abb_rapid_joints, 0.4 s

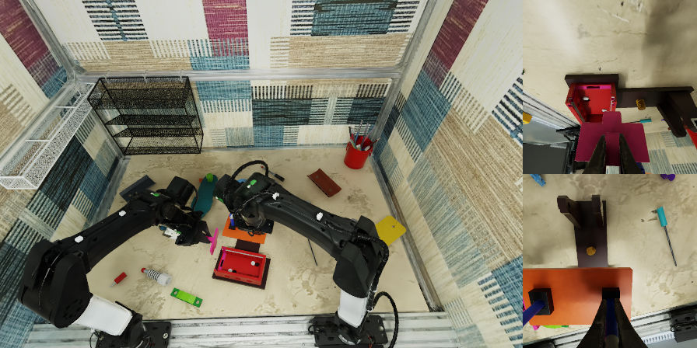R joints 53 101 97 -79 14 66, 247 -55 187, 24 -7 -97, -25 -97 1, 10. L joints -26 87 63 -54 26 -106, 241 105 125, -3 -48 -88, 98 -19 7, 12. Camera -122 -65 881, 63 0 -77, -3 -100 -2
T_ROB_R: MoveAbsJ [52.8,101.4,96.9,-79.4,14.2,66.2], vmax, fine, tool0;
T_ROB_R: g_MoveTo 9.7;
T_ROB_L: MoveAbsJ [-25.7,87.1,63.0,-53.6,26.3,-106.1], vmax, fine, tool0;
T_ROB_L: g_MoveTo 11.6;

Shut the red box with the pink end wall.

T_ROB_R: g_MoveTo 0.0;
T_ROB_L: MoveAbsJ [-20.2,90.5,74.7,-57.3,22.3,-104.1], vmax, fine, tool0;
T_ROB_L: g_MoveTo 0.0;
